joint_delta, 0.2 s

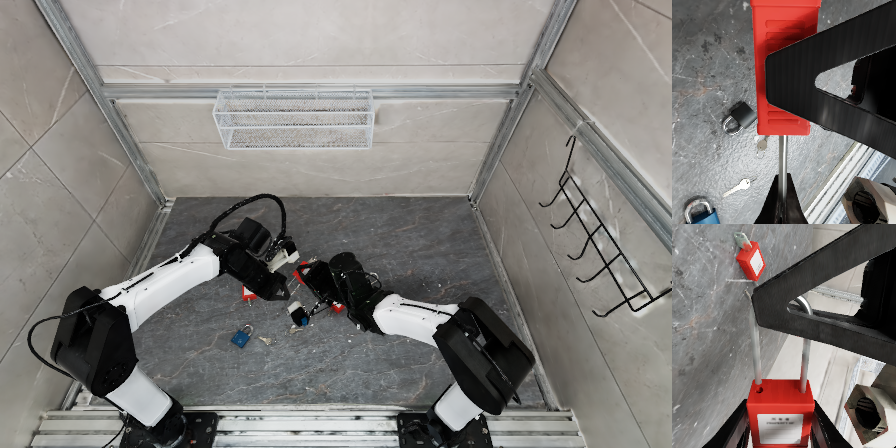R joints 42 91 44 22 -8 -104, 324 15 157, 58 70 -42, 12 43 89, 38. L joints -29 95 73 -53 28 2, 271 65 144, -3 -52 -85, -57 -69 44, 3. Camera -120 -65 880, 65 0 -76, 0 -100 0

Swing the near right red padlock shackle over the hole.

R510501494488469495462 L499519535543505490497
